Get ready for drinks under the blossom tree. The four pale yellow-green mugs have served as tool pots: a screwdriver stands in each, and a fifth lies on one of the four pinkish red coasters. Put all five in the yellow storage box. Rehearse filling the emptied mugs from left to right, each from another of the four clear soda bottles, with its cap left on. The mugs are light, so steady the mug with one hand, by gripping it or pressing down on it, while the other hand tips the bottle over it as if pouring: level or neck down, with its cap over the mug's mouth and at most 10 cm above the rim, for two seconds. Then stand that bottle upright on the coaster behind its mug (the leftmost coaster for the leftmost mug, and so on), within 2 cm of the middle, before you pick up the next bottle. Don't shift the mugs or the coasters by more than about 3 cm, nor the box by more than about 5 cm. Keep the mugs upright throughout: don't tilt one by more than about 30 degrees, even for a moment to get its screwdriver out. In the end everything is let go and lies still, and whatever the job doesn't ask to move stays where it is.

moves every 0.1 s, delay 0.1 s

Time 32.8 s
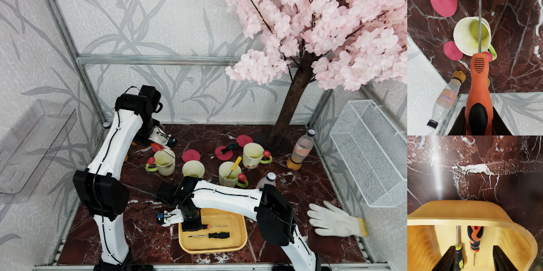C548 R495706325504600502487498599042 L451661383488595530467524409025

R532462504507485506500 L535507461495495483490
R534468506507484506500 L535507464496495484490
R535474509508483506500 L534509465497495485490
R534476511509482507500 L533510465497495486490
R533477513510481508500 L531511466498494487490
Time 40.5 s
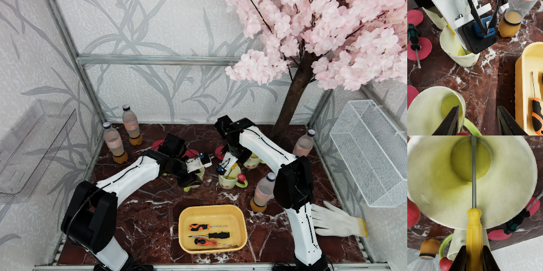C548 R542694390522594525428499569017 L501688365566573518524503403047

R505460503507500503490 L512493552501493489500
R507453503509500504490 L514495552501493490500
R508449501511500504490 L517497551501492492505
R509443500513500505490 L519498550501492494505
R508444500513500505490 L522500549501491496505
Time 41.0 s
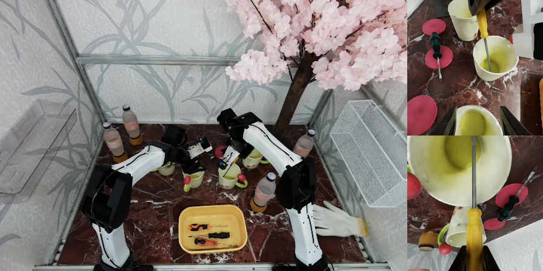C548 R543685392519593530428492569017 L504688381571567523532499405053

R507449501513501504490 L524502548501491497500
R506463501509501503490 L526506546501490499500
R505475500506501501490 L528510543501490500500
R505482499505501500490 L528514541501490501500
R505484498504501500490 L527516542502490501500
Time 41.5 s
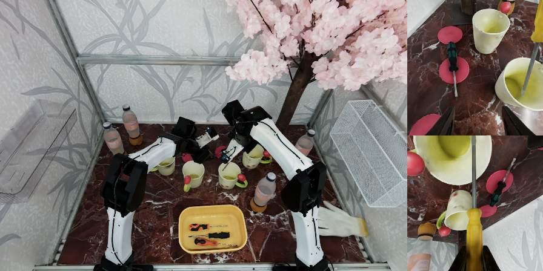C548 R543674393515591538428484568017 L513691397570565529541497409056

R505485499504501500490 L525519542503490501500
R505485499504500500490 L524521542503489500500
R504485499504500501490 L523523541504490500500
R503486499504500501490 L522522539504490500500
R502492499 L516516531504492500500
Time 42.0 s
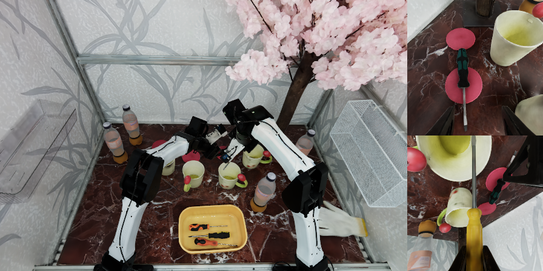C548 R544672392515591540428482567017 L522699409566566535549497413056

R501499500 L514514527504493499500
R500506501 L512512525504494499500
R499507502 L513511525505495499500
R499506502 L512513522504495499500
R498504502 L510511517504496500500
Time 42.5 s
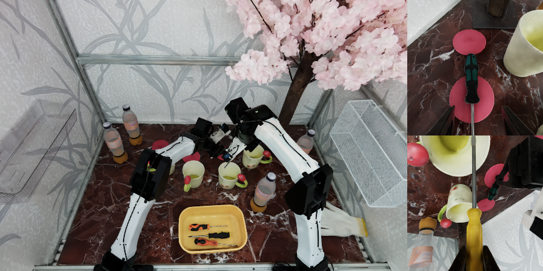C548 R545669392514590542428480567017 L526704416564566540553499416056

R499504502 L510509515504497500500
R499504501 L509507515504497500500
R499504500 L510507515504497499500
R499504500 L509509515503497499500
R499504500 L509511514503498500500
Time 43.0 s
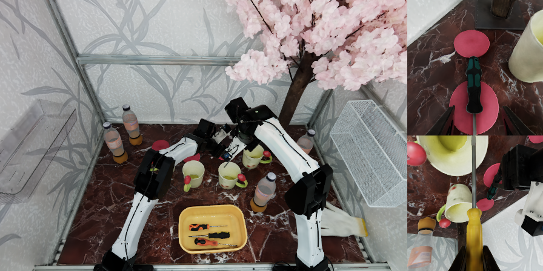C548 R545669392514590542429480567017 L529707418564565541555499416056

R499503500 L508510513503498500500
R499503500 L506507511503498500500
R499503500 L505505509502498500500
R499503500 L504504509503498500500
R499503500 L504504509503498500500
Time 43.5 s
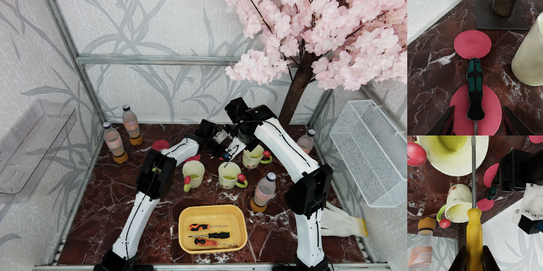C548 R545670392514590542428480567017 L530708420564565542555500417056

L503506506
L502505504
L501501503
L501497503
L501495502
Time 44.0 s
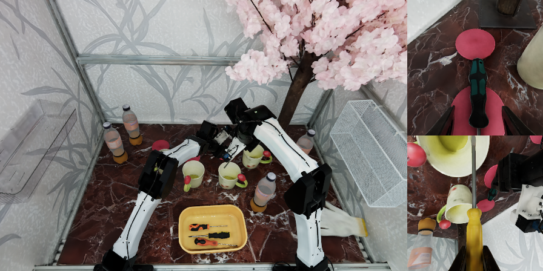C548 R545670392514590541428481567017 L531711421563565544556501417056

L500497501
hold
hold
hold
R503493499499501503490 L505506502
R506487499499502506490 L510510504
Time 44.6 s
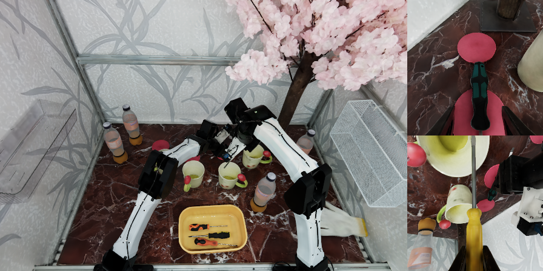C548 R545670392514590541428481567017 L531709422563564545556502417056

R512484495499503514490 L515516508
R516483492499505521490 L518523507
R513485482499505526490 L516523505497500502500
R505479476502506529490 L511521503496500502500
R487477469503506528490 L506516501496500502500
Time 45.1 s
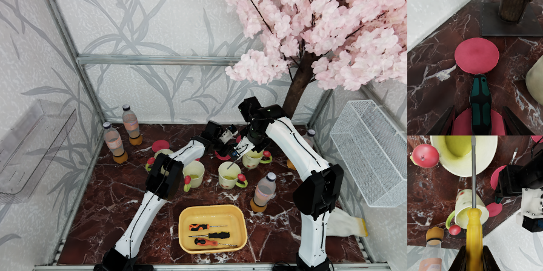C548 R552672390504594534437476574017 L538714426564562545556503417056

R473479466502506526490 L503512501497500502500
R465485465500506520490 L500509499497500502500
R463490464498506516490 L499508497497500502500
R465494463496507512490 L499507496497500502500
R469495462495508510490 L499507497497500502500
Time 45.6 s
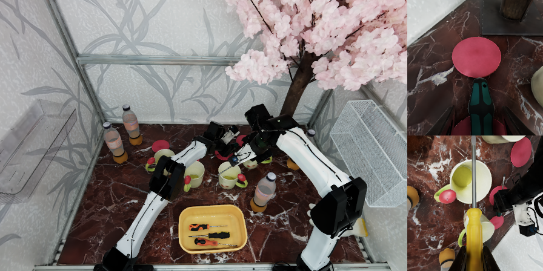C548 R545671376486594530448467579017 L539716427564562545556502417056

R474498462495509509490 L499506497
R477501461494509508490 L499507497
R480505460493508508490 L499507496
R481507462493508509490 L499506497
R483510462492507509490 L500503498
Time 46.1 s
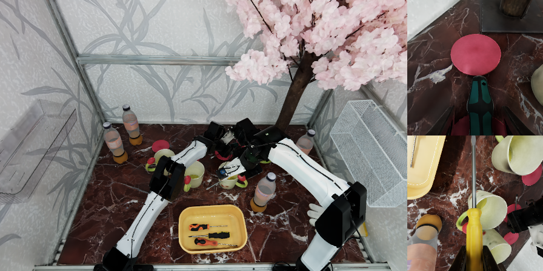C548 R536676361484597521455475585017 L539717427563564544556501417056

R484510463493506510490
R485510463493504510490
R485510462493502511490
R485510462493501511490 L499500501500500500490
R485510462493501512490 L499500501500500500489
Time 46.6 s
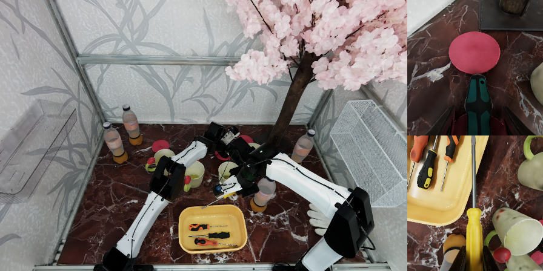C548 R533686345482598508459485590017 L539718426563565543556501417055

R485512463492502512490 L500500501500500500460
R486513464492504513490 L500499501501500500460
R484516470492510513490 L500498501501500499469
R483518475492516514490 L499498501501499499472
R480517487494522514490 L500498501501499499472
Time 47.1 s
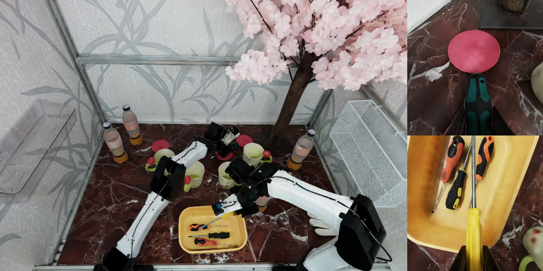C548 R532697331476597497464494593017 L539718426563565543556501417029

R479515496495526513490 L500498501501500499472
R477513505497528513490 L500492501
R477513509497528513490 L499488501
R481507508498521512490 L499487501
R483507507499515510490 L500481500
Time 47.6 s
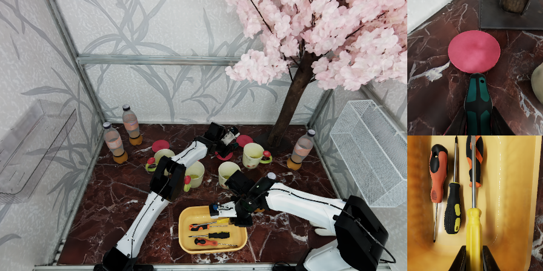C548 R529708328469595499493499600017 L539718426563565543556501417029

R484507506500509508490 L500476500
R486509504500507507490 L500472500
R488509502500505506490 L499469500
R489504502500503505490 L500468501
R489502502500502505490 L500465502
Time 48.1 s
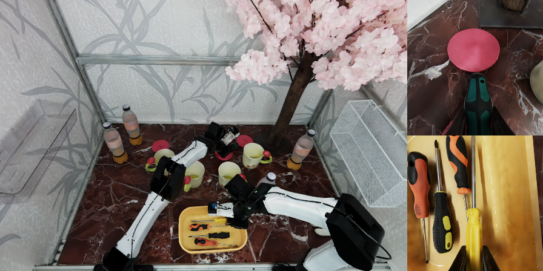C548 R528713329465594501505500600017 L539718426562566542556500417029

R489502502501501505490 L501462503503500498490
R490502501501500505490 L501460503504500498490
R491504499500500504490 L502458503504500498490
R492502499500500504490 L501460503504500498490
R492500499500500504490 L502461503504500497490
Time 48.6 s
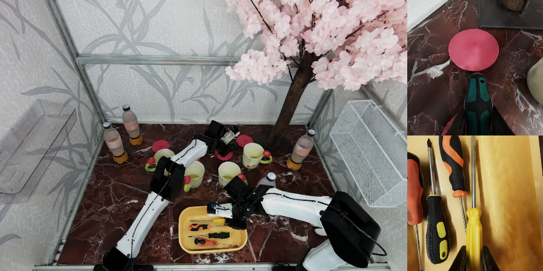C548 R527716330464593502506500600017 L538716425561568541556499417029

R493497499500500504490 L502465503504500497490
R492496499500500504490 L502467502504500497490
R493496499500500504490 L502467503504500497490
R493496499500500504490 L502466503504500497490
R494497499500499503490 L503467503505501497490
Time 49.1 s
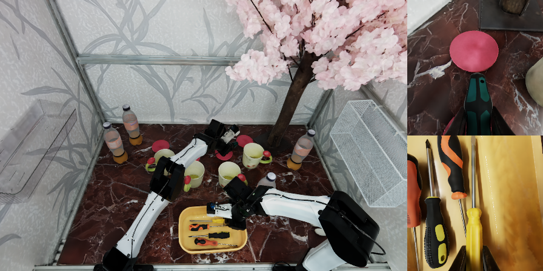C548 R526716330463593502507500600017 L538715425561568541556499417029

R496497499 L503469503505501497490
R497497499 L502476503504501497490
R499498500 L502488502
R499498500
L501509498
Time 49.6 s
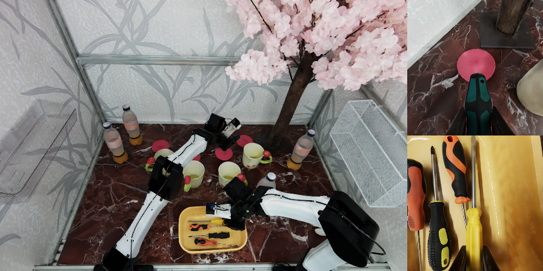C548 R525716329462592502506501600017 L539705427563563545557502418029

L500511498
L500511498
L500511498
L500511498
L499510499
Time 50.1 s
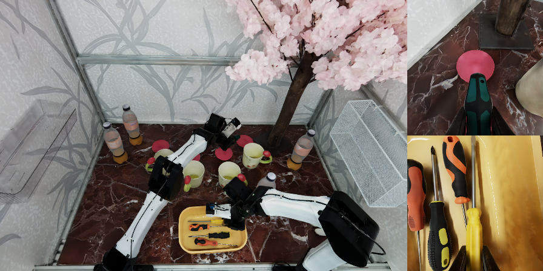C548 R525716329462592502506501600017 L539704427564563544556501417029

L499509499
L500507500
L500506500
L500505500
L500505500
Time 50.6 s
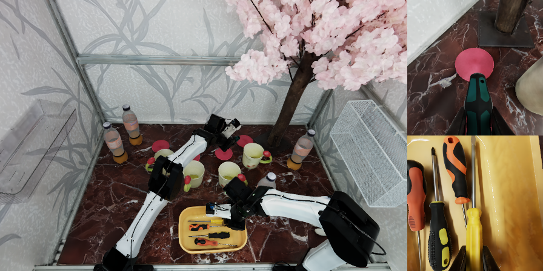C548 R525716330461592502506500600017 L539706426564564543556501417029

L500505500
L500504500
L500503500
L500503500
L500504500
L500503500
L500503500
L500503500
L500503500
L500503500
hold
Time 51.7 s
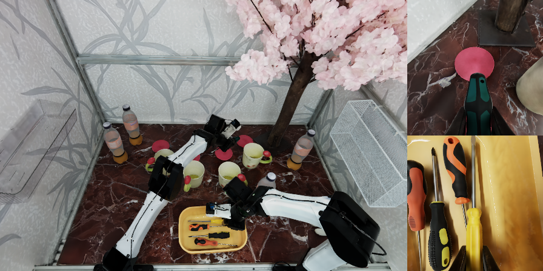C548 R525716330461592502506500600017 L539707426563564543556501417029

hold
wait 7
R500500501500500500518 L498492496500500501490
R500500501500501500518 L496485492499500502490
R500500501500501500516 L492475484
L490461478499500503490
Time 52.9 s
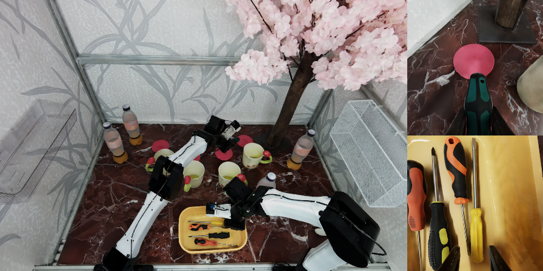C548 R525716330461592502506500600033 L539709425563566542556500417029

R499496501 L489445473
R498491501 L492429475505500500490
R497485501 L492429471506501499490
R495479501 L492437469505501499490
R495474499 L489450466504501500490
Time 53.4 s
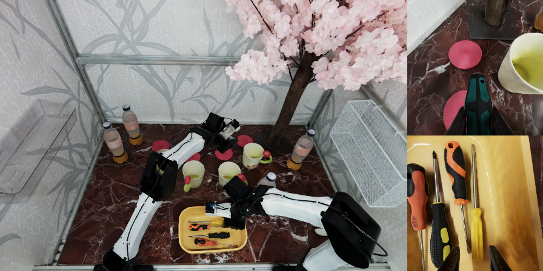C548 R524713330461592502506500600033 L535697415561569540555500416029

R496473497 L489457465503501500490
R500473493500500499500 L488461464504501500490
R503474491500501499500 L489460463504501499490
R508476486500501500500 L490461461505501498490
R511478484500502500500 L491462461506501497490
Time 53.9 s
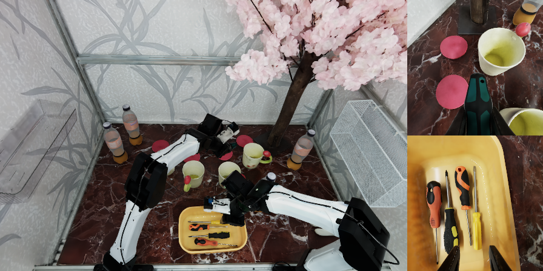C548 R522702329459591504506498600033 L531689401560571537553500415029

R514481482501502501500 L491467460506501497490
R516485481501502501500 L492471459505500497490
R520490480501502501500 L493475459505500496490
R524496480500503501500 L493478459505501496490
R525495485500503501500 L494479459505501495490
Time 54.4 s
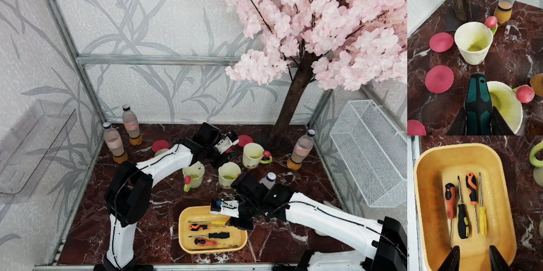C548 R526692323454588509507493600033 L528684384562570536549501413029

R524492491501503502500 L495480460505501494490
R521489499501503502500 L496480460505501494490
R520489503500503502500 L497481460505501493490
R519488504500502502500 L498482460505502493490
R518485503501501503500 L498484460505502493490
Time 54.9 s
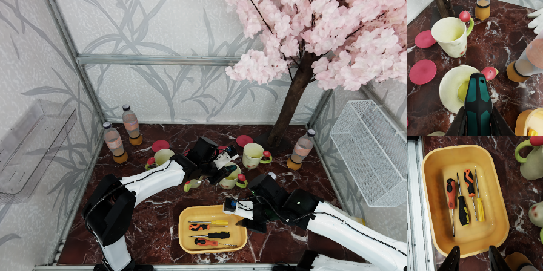C548 R534686322450585516514490599033 L526683366566567534545502411029

R516480501502500505500 L497487460504502493490
R515476500504500507500 L497489460504502493490
R514475500504499507500 L497493461504502493490
R514475500504499507500 L497495462504501492490
R513477500504499506500 L497500465503501493490
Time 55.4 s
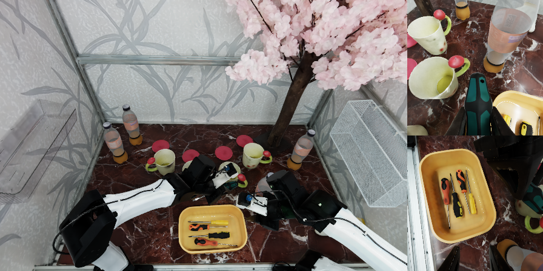C548 R542678324445581523520486597033 L526685348571563531538502408029

R512478499503499506500 L497504467502501494490
R509482498503499505500 L498510473502500495490
R506485499502498504500 L499516476501499496490
R502491498501497503500 L500522482500498498490
R499495499500497502500 L500524487500497499490
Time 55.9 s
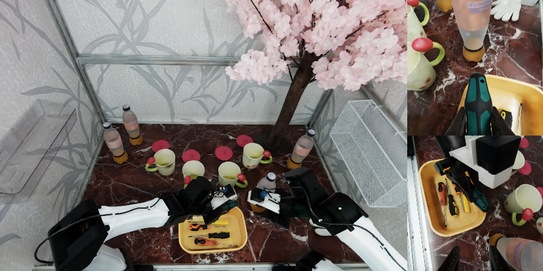C548 R547671324442576528524483596033 L525694334573563527533501406029

R497497499500497502500 L502525494500497500490
R497497500500497502500 L502528497500497500490
R497497500 L502523499500497500490
R497497501 L502517500501497499490
R497497501 L503511502502497498490
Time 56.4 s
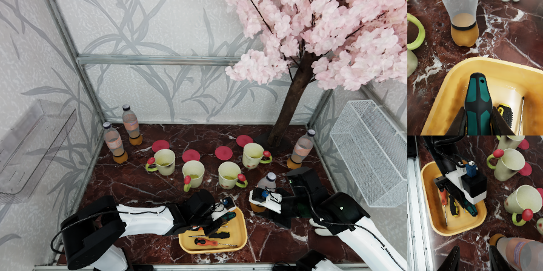C548 R548670324440576527523484596033 L525706330571566525533500406029

R498498501 L504509503502497498490
R499498501 L502509502501497498490
L501507502501497498490
L500506501501498498490
L501506501
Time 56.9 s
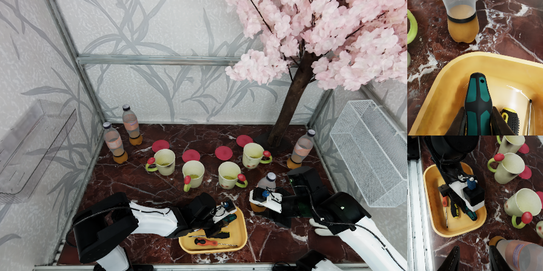C548 R547669324439574527522483596033 L526711330571565526534501406029

L501506501
L500506501
L499504500
hold
hold
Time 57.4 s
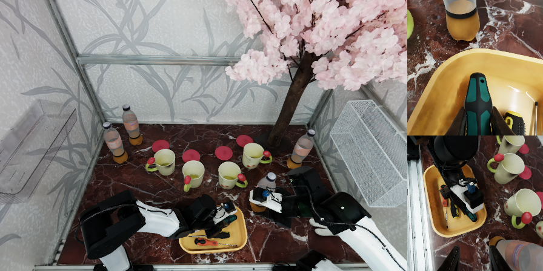C548 R547669324439574527522483596033 L527713331571565526534501406029

hold
L498500499
L498500499
hold
L499498501
